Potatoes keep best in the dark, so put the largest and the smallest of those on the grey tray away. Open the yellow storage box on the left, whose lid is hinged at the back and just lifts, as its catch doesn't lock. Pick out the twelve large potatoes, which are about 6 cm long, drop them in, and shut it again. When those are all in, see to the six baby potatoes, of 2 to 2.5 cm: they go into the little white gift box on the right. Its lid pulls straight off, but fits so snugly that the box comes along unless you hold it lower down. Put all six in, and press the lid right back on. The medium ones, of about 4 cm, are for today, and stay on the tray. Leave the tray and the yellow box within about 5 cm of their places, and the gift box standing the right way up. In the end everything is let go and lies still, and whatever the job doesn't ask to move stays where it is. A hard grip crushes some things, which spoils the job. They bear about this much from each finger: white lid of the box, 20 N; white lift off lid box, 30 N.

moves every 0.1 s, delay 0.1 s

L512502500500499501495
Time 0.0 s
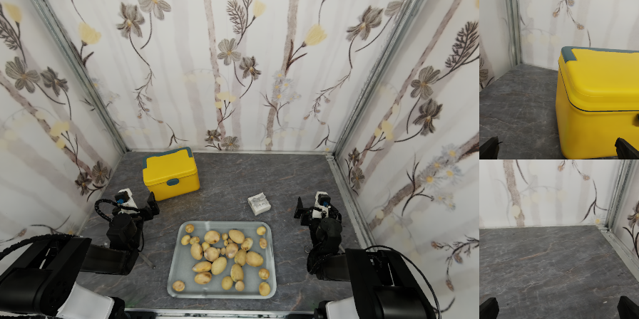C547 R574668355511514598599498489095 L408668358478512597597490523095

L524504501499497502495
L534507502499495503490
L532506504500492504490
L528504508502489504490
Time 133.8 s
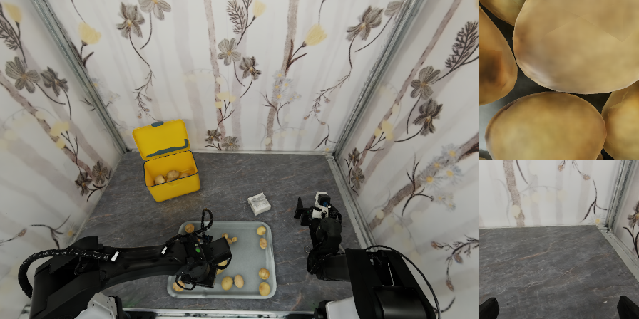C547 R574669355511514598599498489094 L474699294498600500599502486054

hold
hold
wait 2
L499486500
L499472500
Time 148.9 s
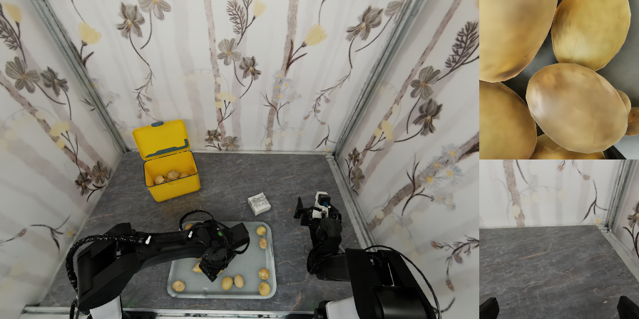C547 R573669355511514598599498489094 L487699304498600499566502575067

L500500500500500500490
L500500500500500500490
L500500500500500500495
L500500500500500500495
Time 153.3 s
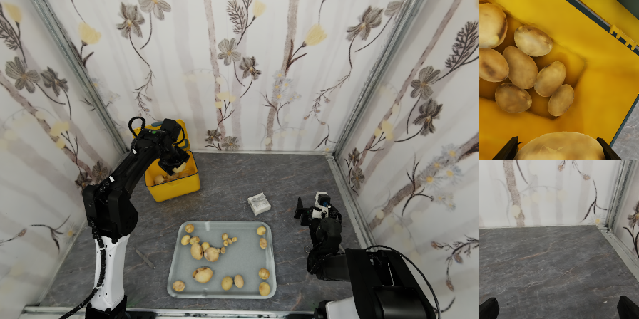C547 R573669355511514598599498489094 L441667392503594534563472572062

L497499520510503497500
L498493519511502497500
L500493516511502497500
L501492514510502497500
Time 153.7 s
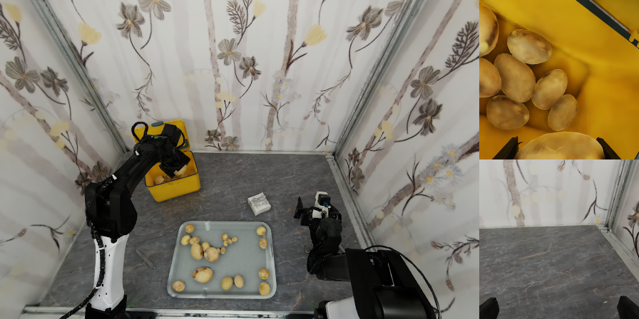C547 R573669355511514598599498489094 L440674395504594535564471571062

L501487514510502497500
L502485510509502497500
L502486508508502497500
L502488506507502497500
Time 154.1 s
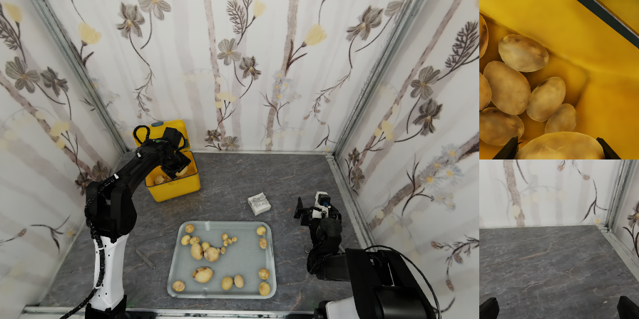C547 R573669355511514598599498489094 L439677397505592539564467570062

L502488504506502497500
L502488502505502498514
L502488501504502498512
L501489499503502498507
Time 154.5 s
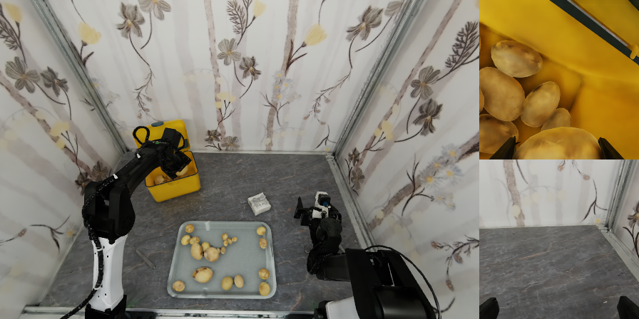C547 R573669355511514598599498489094 L440676399505590543564463568074

L500491497
L500491497
L501491497
L501492497
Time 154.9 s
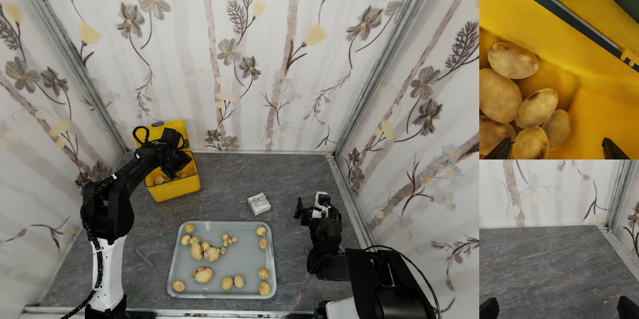C547 R573669355511514598599498489094 L440676399506590544564463567074

L501492498
L500493500
L500495502
L499496503
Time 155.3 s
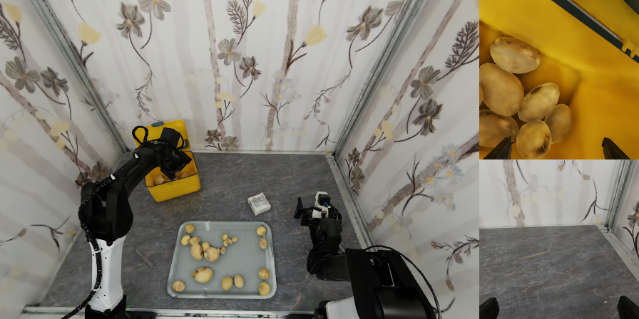C547 R573669355511514598599498489094 L440675397508590542564463567074

L499496504
L499496504
L499496504
L499496504
L499496504
L500496504
L500496503
L500496503
L500496503
L500497503
L500498502
L500499502
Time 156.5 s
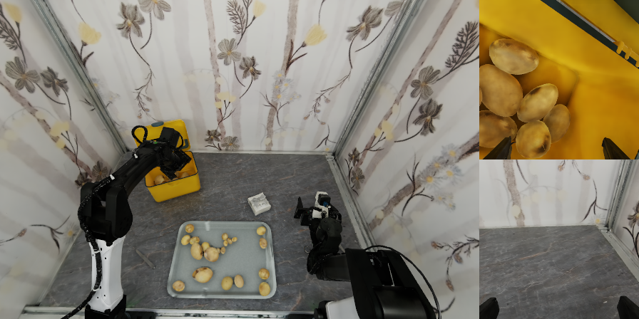C547 R573669355511514598599498489094 L440674398508590543564462567074

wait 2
L500491500500505501500
L501483499499510503500
L503476490498517505495
L506477480496522506495
L509489465492526507491
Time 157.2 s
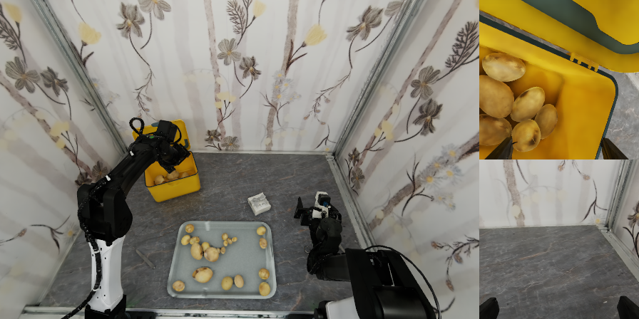C547 R573669355511514598599498489094 L440665400509588547571461558070

L512492457492528507494
L515495453493529507500
L516503450493530508500
L519511450492531508500
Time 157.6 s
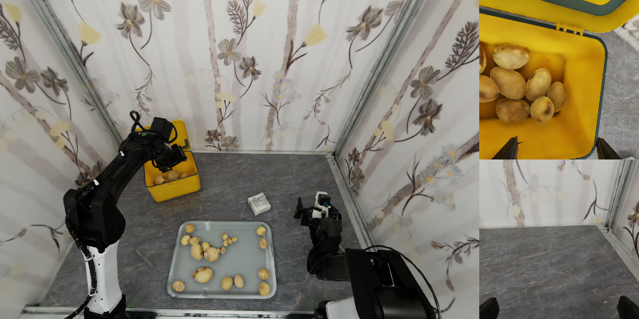C547 R573669355511514598599498489094 L442658388514590542588469537063

L521515451492531508500
L520516452493531507500
L518514452493530507500
L518513452494530507500
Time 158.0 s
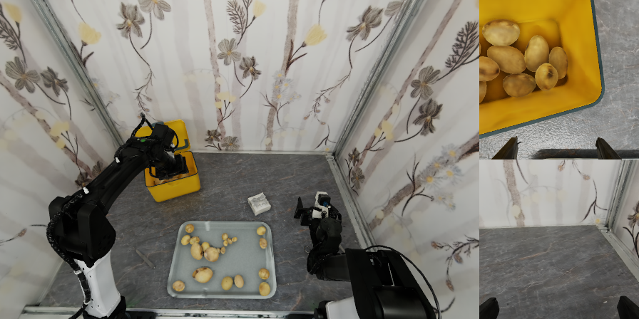C547 R573669355511514598599498489094 L446659376517592535596477514063

L518512453494530507500
L518515451493530507500
L517515451493530507500
L516516451493529508500
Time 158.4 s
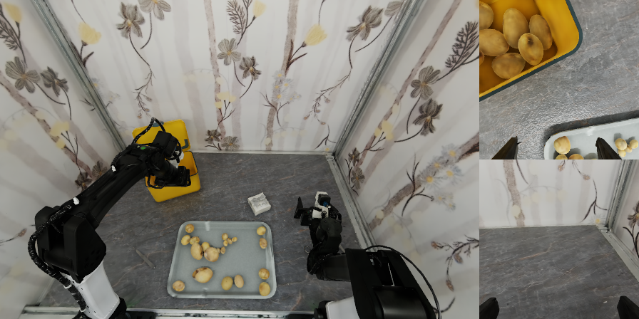C547 R573669355511514598599498489094 L450659364519594529598485486063

L515516450493529508500
L514516450493529508500
L513516450493529508500
L512516451492529508500
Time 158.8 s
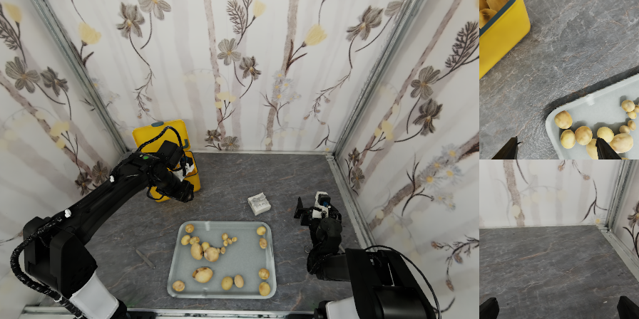C547 R573669355511514598599498489094 L455660351519596522591491459063

L511516451492529509500
L510517450492528509500
L509517449493528510500
L508516449493528510500
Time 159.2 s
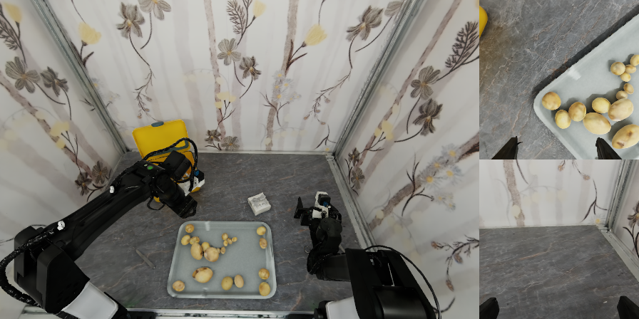C547 R573669355511514598599498489094 L460661339518597516576496435063

L508515450493527510500
L507516451493527511500
L506517450492527511500
L505517450492527512500
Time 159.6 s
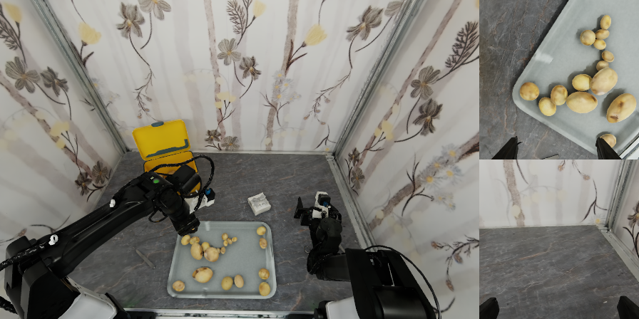C547 R573669355511514598599498489094 L465663324514599510551501414063

L503516452493525511500
L499514463493518510500
L497513468494515509500
L496512471494513509500
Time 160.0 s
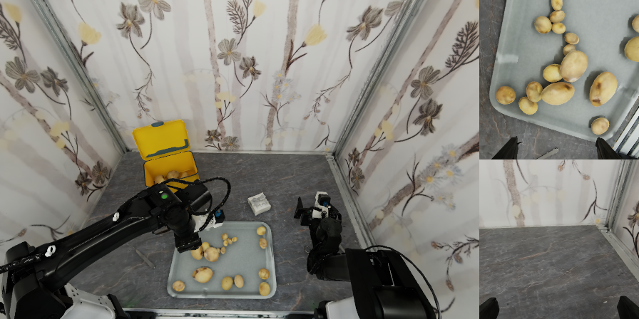C547 R573669355511514598599498489094 L469664314510599507531503405063

L496513471494513509500
L496512471493512508500
L494512477493508507500
L493512480494506507500
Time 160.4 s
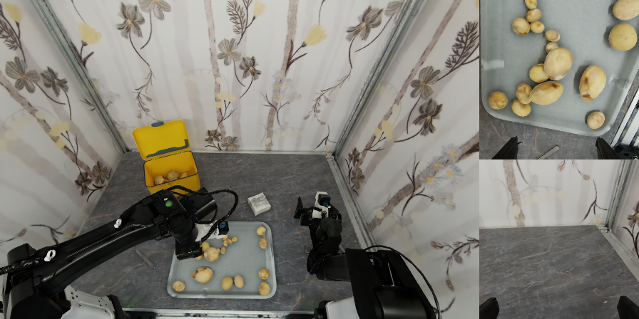C547 R573669355511514598599498489094 L470664309507600505519504402063

L493512480494506507500
L493512479494507507500
L493511479494506507500
L493511479494506507500
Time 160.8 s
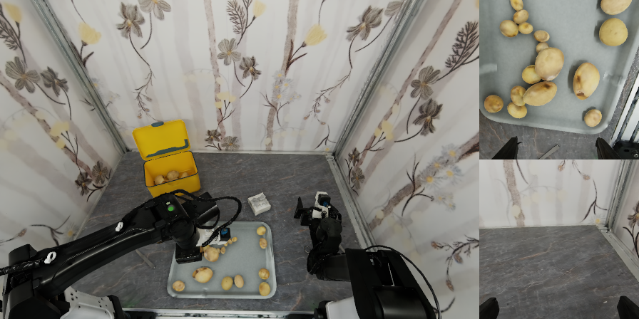C547 R573669355511514598599498489094 L471665306506600505513504401063

L493511481494505507500
L491511484494503507500
L490511487494502507500
L490511488494501506500
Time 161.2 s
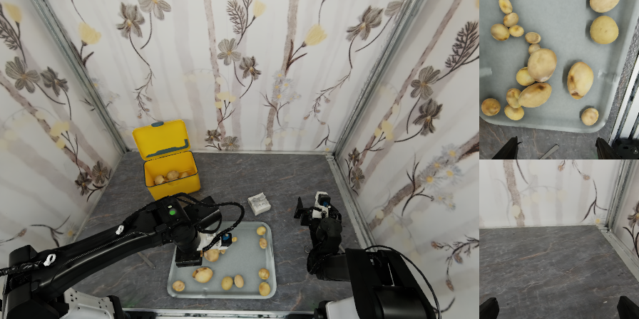C547 R573669355511514598599498489094 L472665304505600504508504400063

L490511488494501506500
L491511488495500506500
L492509490495500505500
L495506493497500504500
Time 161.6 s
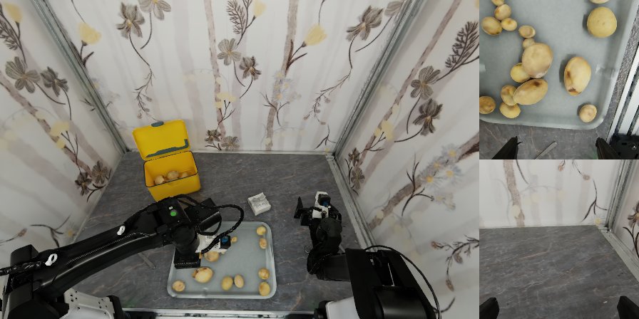C547 R573669355511514598599498489094 L470666303502600502507502400063

L497504497498499502500
L499503499
L500503499
hold
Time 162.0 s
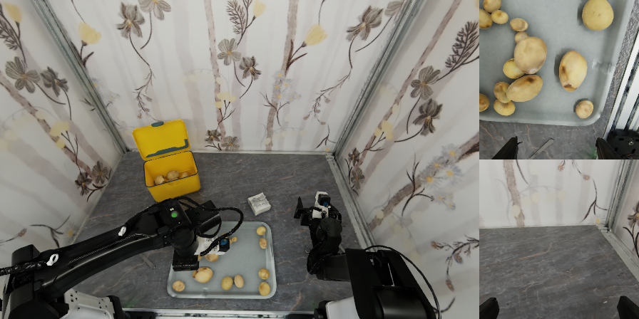C547 R573669355511514598599498489094 L469667301500600501507501400063

hold
hold
hold
hold
